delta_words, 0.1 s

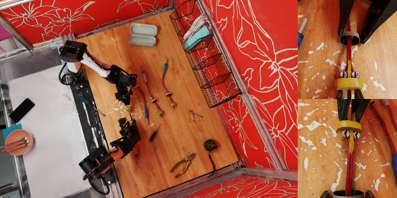R -100 1378 223, 6 53 85, 92 -36 15, 40. L -123 1350 322, 22 68 -70, -95 -2 -31, 14. Camera 1400, 1 97 26, 100 -1 0

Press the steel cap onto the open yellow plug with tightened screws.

R right 4 down 2 near 1 cw 1 open 1 L tipaway 0 close 7
